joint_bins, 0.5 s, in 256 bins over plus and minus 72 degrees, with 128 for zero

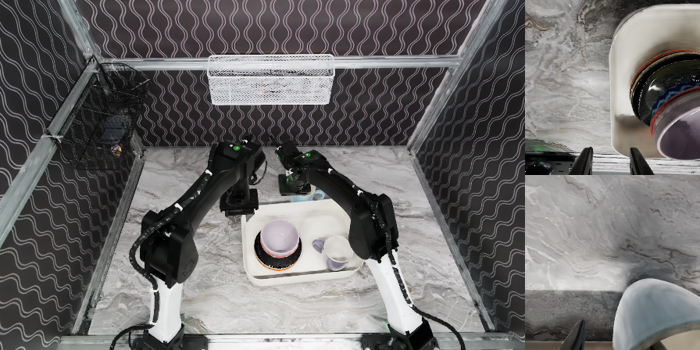R joints 31 138 127 -60 5 26, 476 -38 72, 31 8 -95, 9 -99 -6, 41. L joints -30 115 113 -92 2 -33, 312 121 170, -10 0 -99, 8 -100 -1, 31. Camera -107 57 894, 62 0 -78, 0 -100 0

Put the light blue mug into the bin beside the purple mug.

128 129 129 127 128 128 0 128 128 128 128 128 128 87
